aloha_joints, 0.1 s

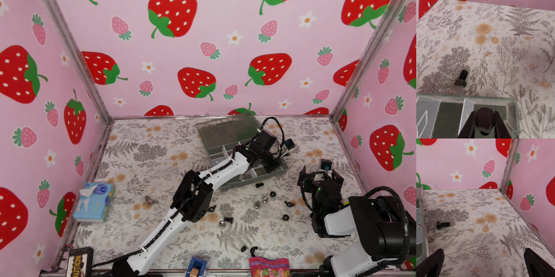R joints 1 91 12 66 17 -3, 359 -353 115, 93 -29 -22, -27 -96 12, 96. L joints -47 159 144 -27 15 20, 439 -232 65, 30 -70 -65, -94 -32 -9, 23. Camera -124 46 900, 64 1 -77, 0 -100 -2
[-0.829, 2.779, 2.510, -0.479, 0.254, 0.348, 0.24, 0.010, 1.595, 0.208, 1.156, 0.295, -0.059, 1.00]

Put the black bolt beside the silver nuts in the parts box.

[-0.829, 2.779, 2.509, -0.476, 0.254, 0.348, 0.00, 0.010, 1.595, 0.208, 1.156, 0.295, -0.059, 1.00]
